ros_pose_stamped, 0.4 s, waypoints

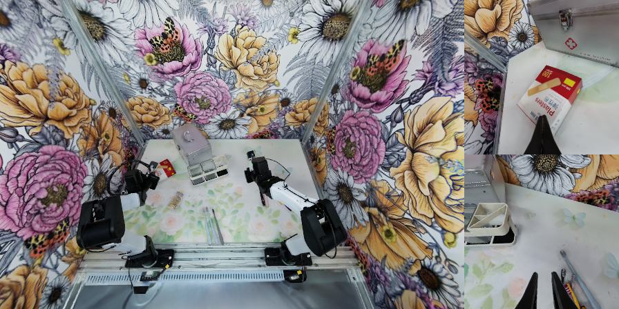R 382 -155 157, 77 22 -60, 32 -95 7, 19. L 394 370 107, 89 -1 -46, -22 -89 -40, 0. Camera -149 -51 902, 65 -1 -76, -1 -100 0
right_pose: {position: {x: 0.3820, y: -0.1547, z: 0.1574}, orientation: {x: -0.879, y: -0.158, z: -0.448, w: 0.042}}
right_gripper: {position: 0.0190}
left_pose: {position: {x: 0.3941, y: 0.3700, z: 0.1067}, orientation: {x: -0.831, y: 0.202, z: -0.504, w: 0.119}}
left_gripper: {position: 0.0000}

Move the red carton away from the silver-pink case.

right_pose: {position: {x: 0.3768, y: -0.0916, z: 0.1710}, orientation: {x: -0.892, y: -0.230, z: -0.380, w: 0.085}}
right_gripper: {position: 0.0176}
left_pose: {position: {x: 0.3939, y: 0.3784, z: 0.1061}, orientation: {x: -0.818, y: 0.324, z: -0.454, w: 0.140}}
